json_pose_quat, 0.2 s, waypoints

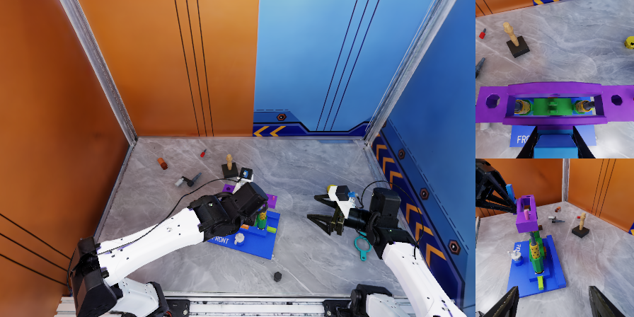R 248 -181 204, 46 86 -24, 88 -47 -1, 68. L 252 38 222, 68 -20 -71, -28 -96 0, 30. Camera -135 49 872, 66 1 -75, 1 -100 -1
{"right": {"position": [0.248, -0.181, 0.204], "rotation": [0.318, -0.678, -0.403, -0.526], "gripper": 0.068}, "left": {"position": [0.252, 0.038, 0.222], "rotation": [0.055, 0.915, -0.133, 0.377], "gripper": 0.030}}

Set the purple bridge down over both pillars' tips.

{"right": {"rotation": [0.320, -0.675, -0.406, -0.526]}, "left": {"position": [0.252, 0.042, 0.213], "rotation": [0.048, 0.915, -0.136, 0.376], "gripper": 0.000}}
